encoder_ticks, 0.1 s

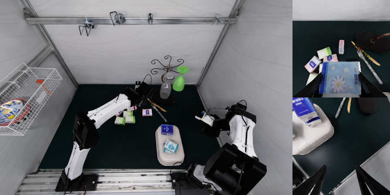R joints -39 79 66 -70 -26 -94, 243 -406 164, 35 27 -90, 80 -58 13, 70. L joints -45 128 121 -53 -28 -37, 448 -17 168, 64 3 -77, 1 -100 -3, 64. Camera -55 -60 793, 64 -1 -77, -2 -100 0
1599,2952,2796,1255,1749,981,70,1541,3505,3425,1450,1728,1630,64

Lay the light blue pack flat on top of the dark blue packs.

1599,2952,2796,1256,1748,980,70,1495,3474,3405,1450,1714,1614,54
